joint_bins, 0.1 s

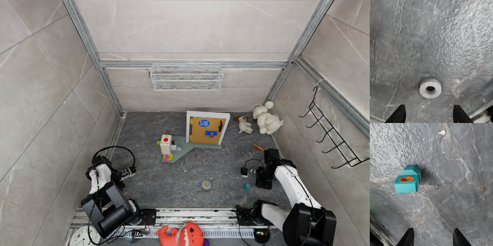R joints -12 62 37 -61 0 -83, 154 -344 71, 4 -3 -100, 94 -34 5, 44. L joints 40 73 38 -55 -1 92, 142 420 49, 1 1 -100, -79 -61 -1, 51. Camera -120 63 901, 64 0 -77, 0 -100 0

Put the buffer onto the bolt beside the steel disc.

127 128 128 128 128 127 121 128 128 128 128 128 128 138
